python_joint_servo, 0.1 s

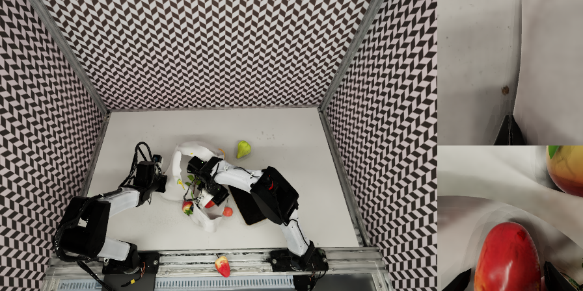R joints 50 120 87 -56 -3 -88, 242 5 31, -3 2 -100, 67 74 -1, 69. L joints -13 86 30 6 -1 -1, 332 232 30, 61 -13 -78, -20 -98 1, 2. Camera -111 -29 978, 54 1 -84, -1 -100 -2
right.servo_j([0.880, 2.094, 1.518, -0.984, -0.049, -1.532])
right.gripper.move(0.069)
left.servo_j([-0.225, 1.506, 0.516, 0.106, -0.023, -0.019])
left.gripper.move(0.002)

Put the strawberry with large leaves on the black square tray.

right.servo_j([0.881, 2.096, 1.520, -0.988, -0.045, -1.527])
left.gripper.move(0.000)
